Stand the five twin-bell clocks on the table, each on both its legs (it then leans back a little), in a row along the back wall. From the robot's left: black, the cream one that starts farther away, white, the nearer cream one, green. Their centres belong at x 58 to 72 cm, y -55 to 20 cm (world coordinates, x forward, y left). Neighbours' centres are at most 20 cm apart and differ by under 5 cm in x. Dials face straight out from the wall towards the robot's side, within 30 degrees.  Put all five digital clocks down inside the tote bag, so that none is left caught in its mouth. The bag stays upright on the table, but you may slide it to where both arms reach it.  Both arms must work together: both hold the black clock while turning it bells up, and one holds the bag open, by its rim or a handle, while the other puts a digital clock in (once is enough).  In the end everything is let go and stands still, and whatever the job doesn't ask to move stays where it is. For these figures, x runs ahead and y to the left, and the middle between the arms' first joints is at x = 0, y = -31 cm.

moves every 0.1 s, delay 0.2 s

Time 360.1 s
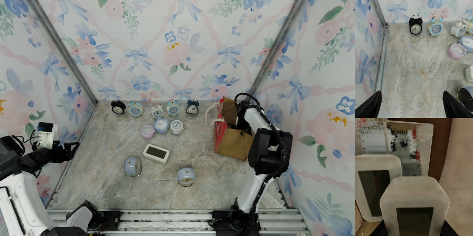C551 R588684359514599497596486477053 L386637327506561579600500493081

R508520501
R508520501
R508520501
R508520501
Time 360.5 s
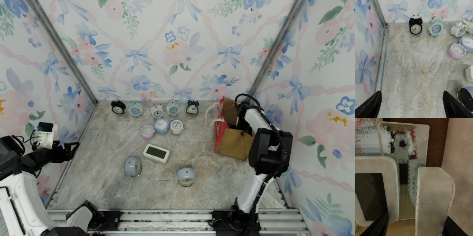C551 R589684359515599497596485477067 L386637327506561579600500493081

R508520501
R508520501
R508520501
R508520501
R508520501
R508520501
R508520501
R506514502
R504508502
R497492503500501501500
R490476505501501503500
R482457507505501505500
R473440509509500507500
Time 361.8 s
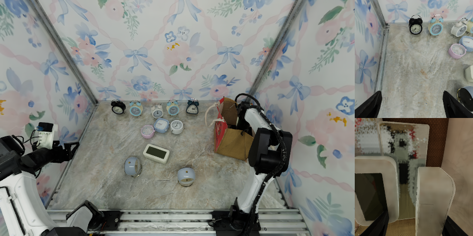C551 R589684359515599496596484477067 L386637327506561579600500493081

R471430505513499508500
R474420501517500508500
R483412499521500506500
R489409499523500503500
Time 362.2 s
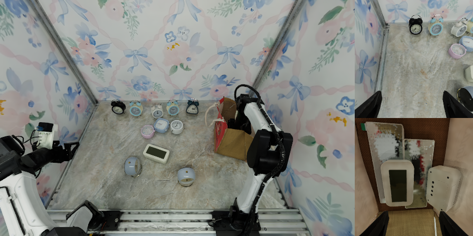C551 R583672363511599503597490477067 L386637327506561579600500493081

R492412499523500501500
R493415498522499499500
R486423501520496499525
R480430502519493499525
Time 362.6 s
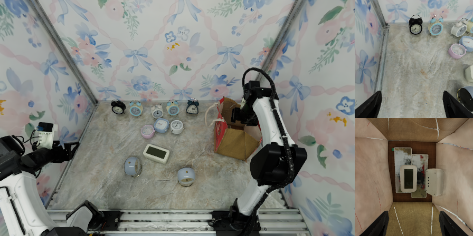C551 R581647364511597523597495475067 L386637327506561579600500493081

R469445505515488499514
R463456505512485499500
R465466505509485499500
R464473506508484499500
